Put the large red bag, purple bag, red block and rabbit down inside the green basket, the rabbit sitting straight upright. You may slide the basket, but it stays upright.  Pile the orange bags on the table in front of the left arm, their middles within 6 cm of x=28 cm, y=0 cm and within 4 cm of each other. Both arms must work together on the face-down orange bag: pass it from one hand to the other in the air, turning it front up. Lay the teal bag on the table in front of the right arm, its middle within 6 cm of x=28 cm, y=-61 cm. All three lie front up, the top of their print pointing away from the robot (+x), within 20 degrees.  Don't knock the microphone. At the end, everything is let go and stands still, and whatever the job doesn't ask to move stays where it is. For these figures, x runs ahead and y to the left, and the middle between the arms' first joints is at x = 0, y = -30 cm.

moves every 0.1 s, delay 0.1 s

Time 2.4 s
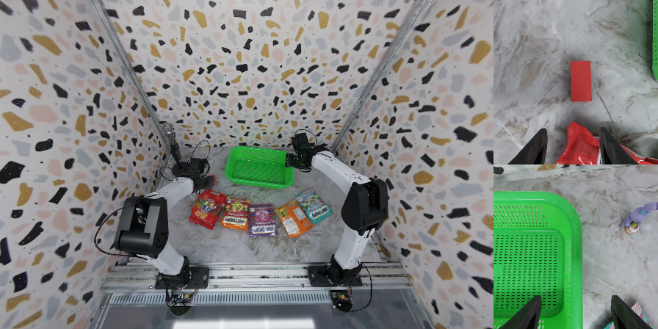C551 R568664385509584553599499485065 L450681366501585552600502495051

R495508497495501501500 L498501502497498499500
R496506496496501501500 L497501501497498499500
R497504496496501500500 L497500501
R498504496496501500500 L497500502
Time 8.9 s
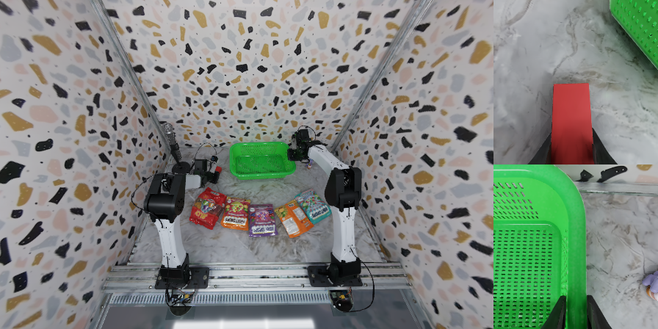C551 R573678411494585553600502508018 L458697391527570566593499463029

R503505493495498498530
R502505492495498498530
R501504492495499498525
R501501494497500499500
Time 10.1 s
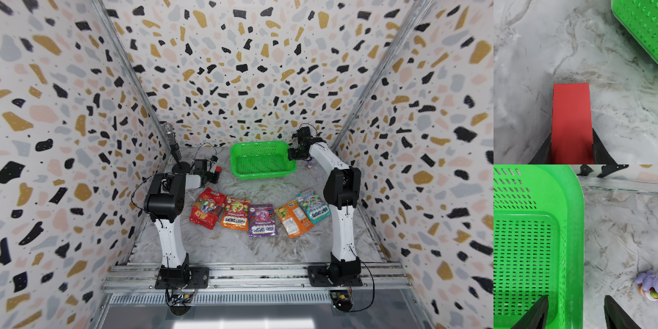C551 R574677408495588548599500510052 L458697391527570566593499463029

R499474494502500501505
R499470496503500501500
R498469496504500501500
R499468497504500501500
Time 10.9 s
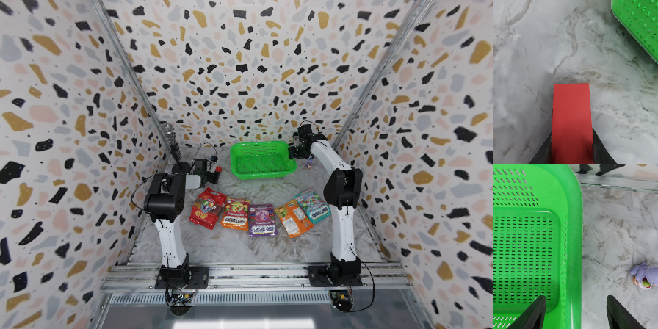C551 R575672407496589546599500510056 L458697391527570566593499463029

R498476497504500501500
R498478498504500501500
R498477498504500501500
R498477498505500501500
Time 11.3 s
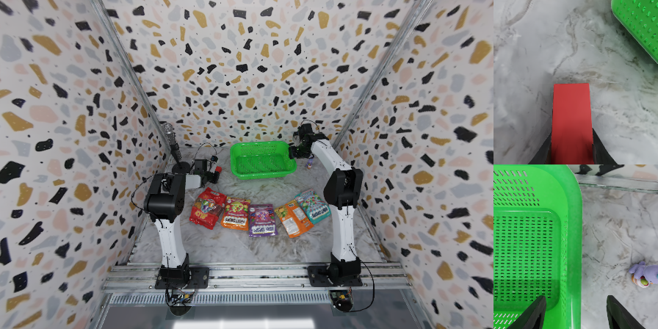C551 R575672406496589545599500510056 L458697391527570566593499463029

R498477499505500501500
R498480499504500501500
R498489500
hold
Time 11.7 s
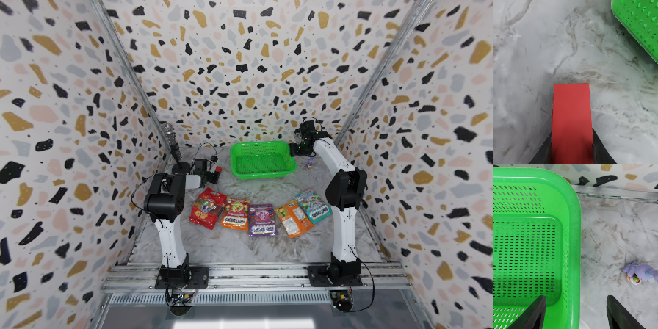C551 R575665406495587550599500510056 L458697391527570566593499463029

R499506500
R499506500
R499506500
R499506500
R500506500
R500506500
R500506500
R500506500
R500506500
R500505500 L498490496501497500490
R500505500 L497480493502494500490
R500505500 L499460492504488500490
R500503500 L502441491505483500490
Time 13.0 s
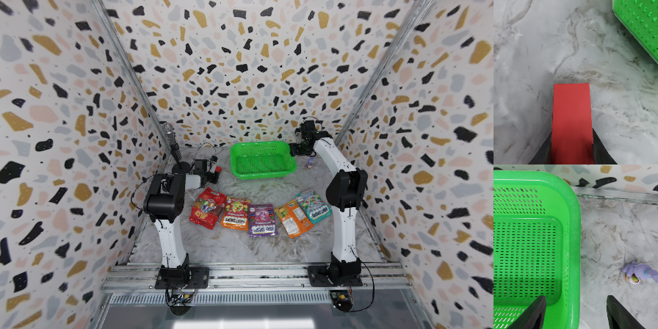C551 R575665406495587549599500510056 L458696391525570567594499466029

L510426498506479500490
L514425503506477500490
L519435510504475500490
L522444512503474501490
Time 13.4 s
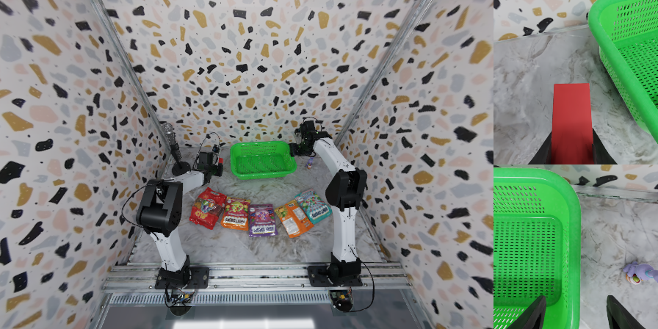C551 R575666406495587549599500510056 L467672393514563576598501481029

L522460510501474501490
L521475510500476501490
L518492510498477502490
L517506510496477503490
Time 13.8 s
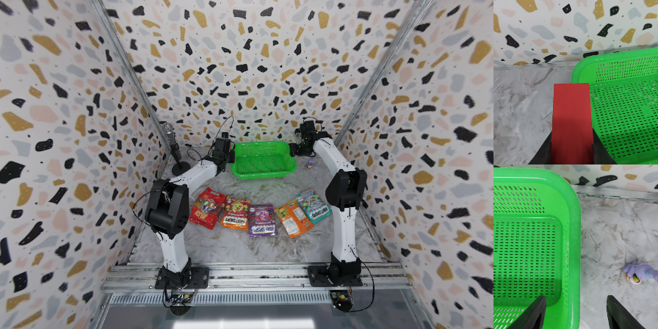C551 R575666406495587549600500510056 L480656399502558582600499498029

L520507510497478503490
L523503511499479503490
L522508511501478503490
L520516511501478503490
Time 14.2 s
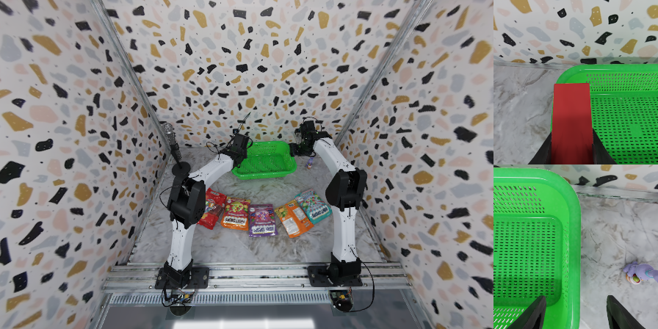C551 R575666406495587549600500510056 L491656404492558581599499511029

L515523508500479504490
L507536505497482504490
L499542503495484503490
L495543502494486503490
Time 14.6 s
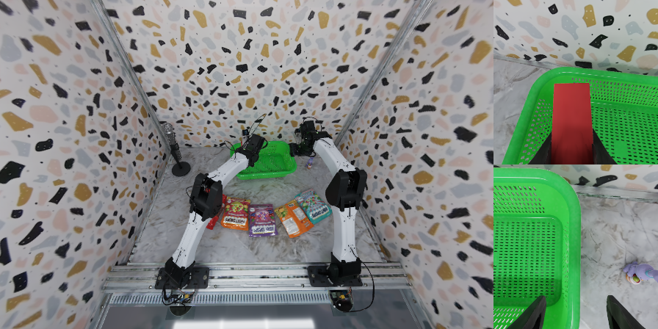C551 R575666406495587549600500510056 L502664409480558579597499525029

L492545502492489502490
L489547501490492501490
L487547499488494500490
L489535498491496500490
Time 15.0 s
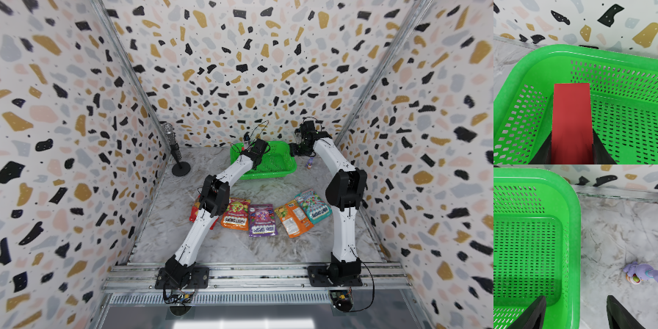C551 R575666406495587549600500510056 L503676411476564573595499531029

L487532499492496500490
L486529499493497501490
L488529501493497501490
L488529500493497501490
